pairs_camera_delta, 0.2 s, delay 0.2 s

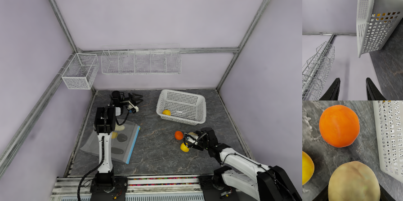R 286 253 889, -23 0 97, 34 -94 8, 65. L -75 -15 988, 97 -19 16, 0 65 76, 43. Camera 886, 0 -64 -77

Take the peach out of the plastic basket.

R: position x=+1 y=+0 z=+2 rotation rx=+0.1 ry=+0.4 rz=+0.9 grip=-4 | L: position x=+0 y=+0 z=+0 grip=+1
